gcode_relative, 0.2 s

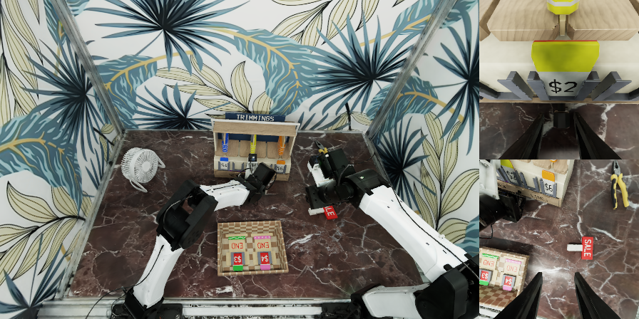R 299 -196 173, 41 10 -91, 24 -97 0, 43. L 456 -8 26, 71 -3 -70, -5 -100 0, 41. Camera -115 58 879, 62 -2 -78, -1 -100 2

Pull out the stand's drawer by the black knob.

T1 G91 G1 X0.0 Y0.0 Z0.0 A0.0 B0.0 C0.0 S43.1
T2 G91 G1 X0.2 Y-0.2 Z-0.4 A-0.1 B0.0 C-0.1 S42.1
